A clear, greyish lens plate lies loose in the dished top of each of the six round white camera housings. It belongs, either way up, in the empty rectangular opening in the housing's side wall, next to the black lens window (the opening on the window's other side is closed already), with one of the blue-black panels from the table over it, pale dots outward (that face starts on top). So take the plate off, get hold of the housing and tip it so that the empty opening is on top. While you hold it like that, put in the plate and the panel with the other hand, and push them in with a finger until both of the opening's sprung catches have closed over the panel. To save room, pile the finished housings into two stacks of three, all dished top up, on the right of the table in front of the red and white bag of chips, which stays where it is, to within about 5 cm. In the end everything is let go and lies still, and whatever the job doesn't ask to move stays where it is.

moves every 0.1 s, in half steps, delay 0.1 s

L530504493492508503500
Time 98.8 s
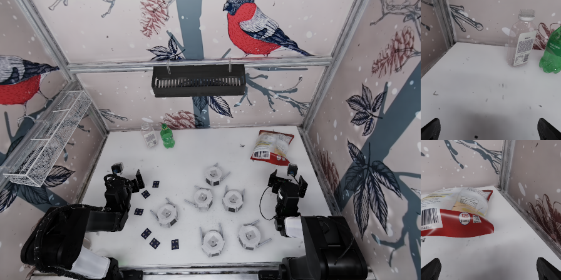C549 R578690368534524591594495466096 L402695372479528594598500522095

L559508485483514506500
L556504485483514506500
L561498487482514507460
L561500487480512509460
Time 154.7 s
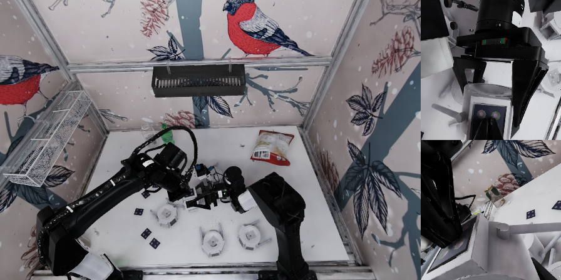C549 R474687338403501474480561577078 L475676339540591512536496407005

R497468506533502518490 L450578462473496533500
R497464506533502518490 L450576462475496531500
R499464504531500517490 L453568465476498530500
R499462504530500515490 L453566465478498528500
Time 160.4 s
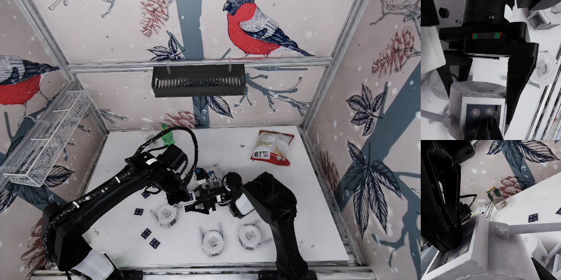C549 R472689336403497474477555580078 L474679334538593498536484408005

R503496511507510507490 L466556458475504523500
R503494511507508504490 L466556458475502523500
R501494510507508504490 L466556458475502523500
R501494510507506504490 L466556458475502523500
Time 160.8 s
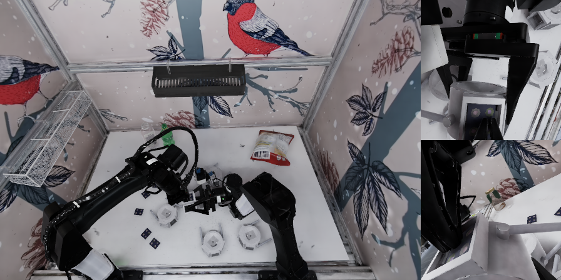C549 R472689336403496476477554581078 L474680334538593498536484408005

R503494508506506503490 L466556458475502523500
R501494507507504504490 L466556455473504521500
R503492506507502504490 L467554454473504521500
R501492504506502503490 L467552454473504521500
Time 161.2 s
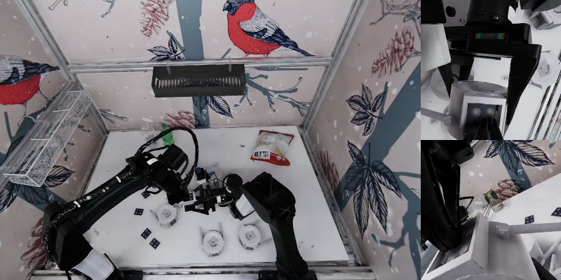C549 R472689336403496477479554582078 L474680335537593499536485408005

R501492504506502503490 L467554454473502521500
R503488503497494500490 L477534475489502514500
R503484500489486494490 L486514494503500508500
R501484499489486494490 L486514492503500508500
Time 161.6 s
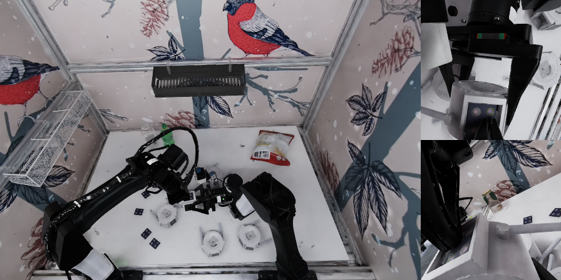C549 R472689337402496479480554582078 L474680336537593501536486408005

R499490490487484493490 L489496494503500506500
R497498480483482492490 L491486492503502503500
R498504476482482490490 L496478493503502500500
R497508475480482489490 L494482492
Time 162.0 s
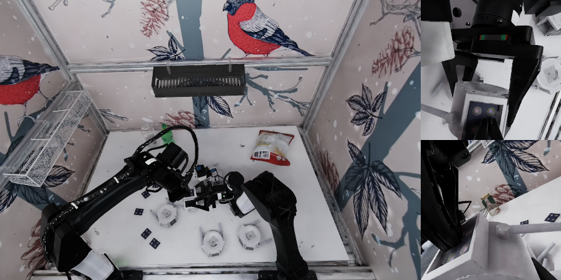C549 R473687340402495480480552583078 L474678338538592507536492407005

R498514473479482487490 L496478493503502500500
R497518472479482485490 L499474496504502499500
R497520472479480485490 L500472497506502497500
R498524470476480485490 L500472500507502496500
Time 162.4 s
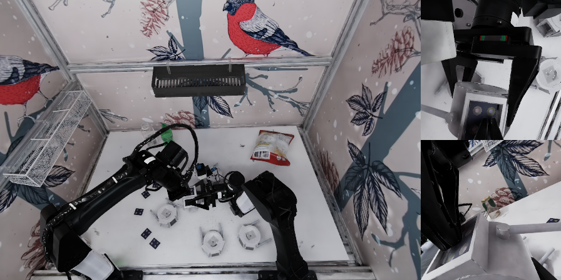C549 R473684340402493481480550584078 L475675338538592508536493407005

R498532470473480482490 L500474503507500496500
R498536470473482482490 L501472504508500494500
R498536476474484483490 L503468506508500494500
R500538483474488483490 L503468506508500494500
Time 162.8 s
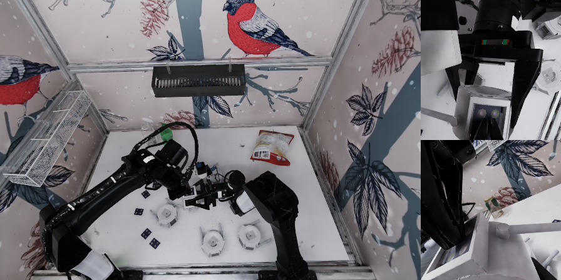C549 R473683339403493477477550584078 L475673339539592509536494407005

R499538490474492483490 L501472504508500494500
R497536494476496485490 L499480501507500496500
R497530497479498487490 L499484499506500497500
R497522500484500490490 L499484499506500497500
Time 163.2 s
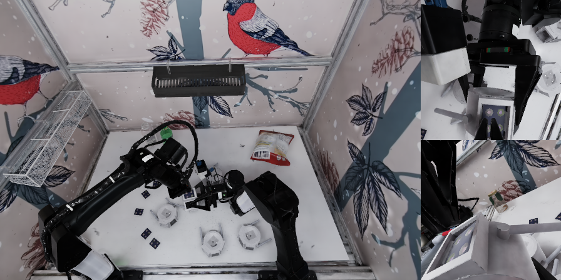C549 R473685337404496473475555580078 L476672340540591511536495407005

R497518500490500493490 L499484499506500497500
R499512501493500496490 L497484500504500496500
R500506500 L497484500
L499488499
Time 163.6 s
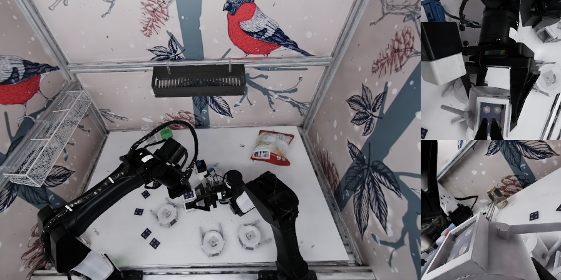C549 R473688337404498473477560576078 L476671340540591512536496407005

L500494500
hold
hold
hold
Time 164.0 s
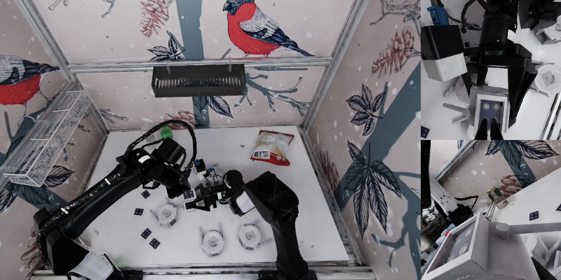C549 R473688337404498473477560576078 L475669339541590513536497407005

L500532503496500501500
L499562504494500503500
L497564503494500503500
L499550501
L504528504499500499500
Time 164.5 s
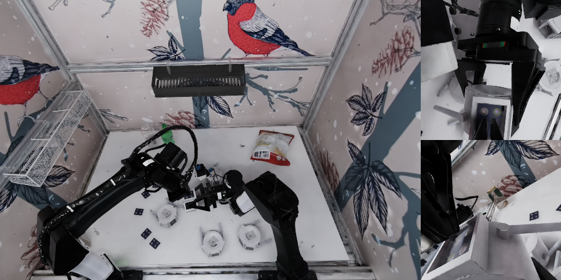C549 R473688337404497473477560576078 L474676339539592510536495407005

R500496503504502501490 L494530497493500504500
R500490506510502504490 L482538487487500513500
R499484507511504506490 L474546480483498517500
R499480510516504507490 L469554478480498520500
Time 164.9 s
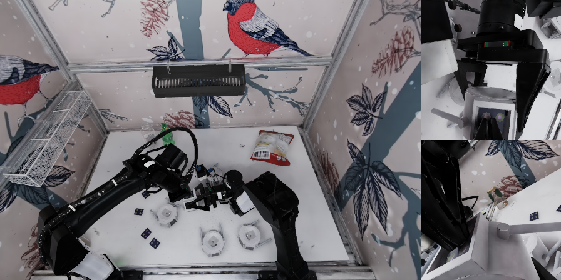C549 R473687337404497473477560577078 L475678339539591511536496407005

R499476510517504508490 L464562473479498524500
R499476510517504508490 L464560473479498524500
R499478510518504510490 L462564473478498526500
R499480510520504511490 L460568469476498527500
R499480510523504511490 L457572466473498530500
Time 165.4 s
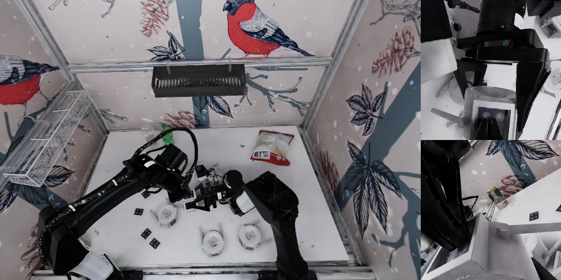C549 R473688337404497473477560577078 L474678339539592511536495407005

R499480510523504511490 L454574466472498531500
R500478508523504511490 L452574464472498531500
R500478508524504513490 L449576461471496533500
R500476508521504513490 L449576461471496533500
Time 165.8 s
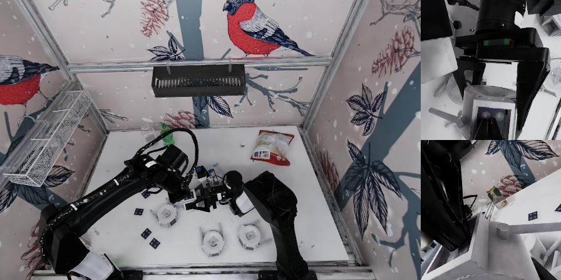C549 R473689337404497473477558578078 L474679339538592509536494407005

R500476508520504511490 L452572464472498531500
R500474508518504510490 L452570464473498530500
R500474508518504510490 L452570464473498530500
R500474508516504510490 L452570464473498530500
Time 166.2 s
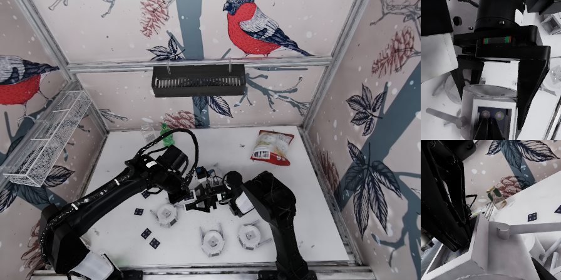C549 R473689337404497473476556579078 L474680338537592509536494407005

R499474507516504510490 L450568465473496530500
R499476507514504508490 L452570464473496530500
R500476506514502508490 L452568464473498530500
R499476504514502508490 L452570464472498531500
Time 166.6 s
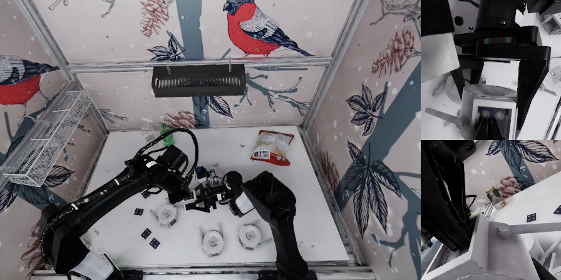C549 R472689337404497474476555580078 L474680338537592509537494407005

R499476504514502508490 L452570464472498531500
R499480501504500504490 L469546475480498520500
R500484500496500499490 L484522485490500510500
R500486497491498497490 L493510490493500504500
R500492497487498496490 L499484496496502501500
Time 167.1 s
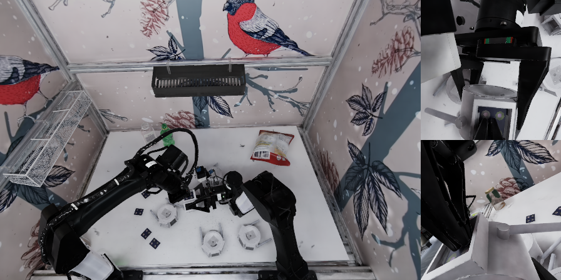C549 R472688338403497474477554581078 L474679339538592509537494407005

R500500494483496492490 L500462500497502500500
R501510493479496490490 L504456501497502500500
R504528490470494485490 L503454503497502500500
R503550489462494479490 L500458500494502503500
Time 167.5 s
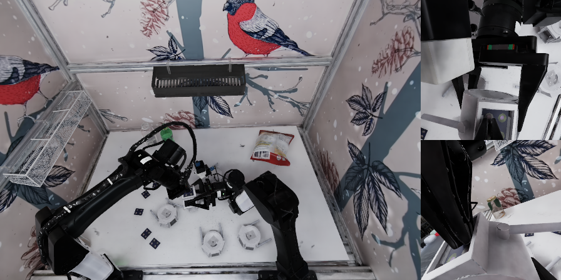C549 R472681338404492475474544586078 L475671340541590513537497407005

R527544493460508475490 L497482497490502504500
R551528497463522472490 L496502493489502506500
R574522499464532468490 L493520490487502507500
R584530509464538465490 L496524493489502506500
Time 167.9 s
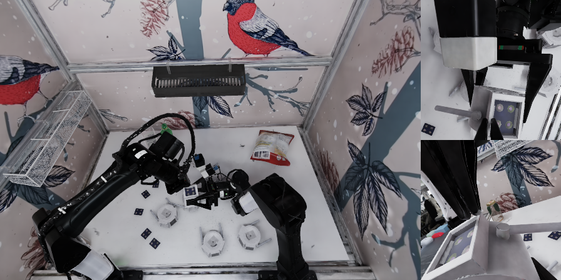C549 R476675338402492481479540589078 L476664341543589514536497407005

R567552509460532466490 L490528496490500510500
R574556511463534466490 L472544492487498521500
R584554515467536465490 L455554489486494528500
R581556512466534466490 L446558489482492533500
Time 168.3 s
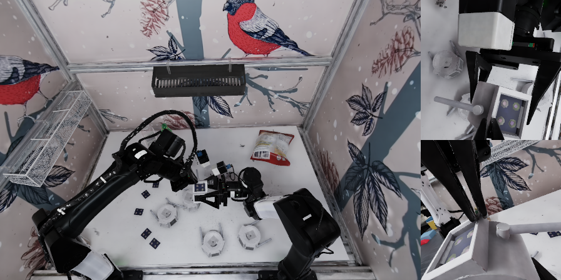C549 R486670339400498497497539592078 L483659342555582515531496405006

R588552513469536466490 L442554493478480540529
R582564499464530462490 L467528502479472533529
R565596488447522462490 L499500507489476517515
R569608487442522459490 L523508517496472507500
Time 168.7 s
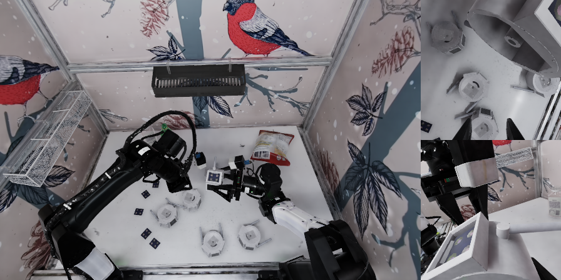C549 R499659344402501521520523595078 L476664342539591512541495409034

R576606488440524458490 L531536520497466506500
R568598483442520462490 L534550522496468504500
R572590478445518462490 L537570528496464504500
R579592474443518461490 L534578531497460503500
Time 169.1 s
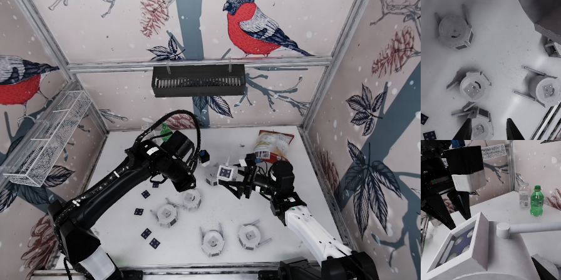C549 R510657348408512538539516590078 L478668344533593516554495416034

R566596470439514465490 L533566527499466501500
R569598464439512465490 L533568527500464500500
R572598458439512462490 L533572527501462501500
R565596454439510471490 L528566522501466501500
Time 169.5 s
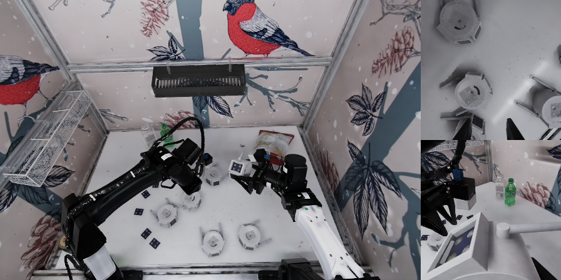C549 R521655352416523550553507585078 L480677346527595518566496425034

R565594449439508471490 L528574520501464501500
R567596446438506469490 L526580520501460501500
R558592444438504475490 L521570515501464501500
R559598443435504475490 L518572513500466503500
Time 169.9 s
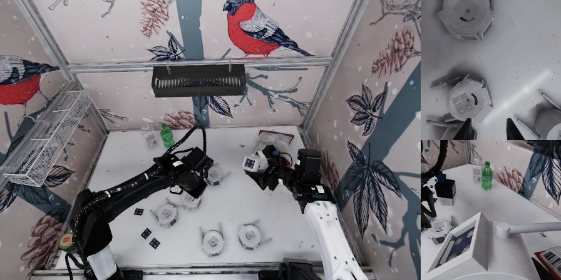C549 R534655355430538560563494577078 L482688348520595522578498437034

R559608440432502475490 L513572510500466503500
R550604437433502482490 L511562508500470503500
R549606436432500481490 L510544504501480501500
R549608433432498481490 L511524506503488500500
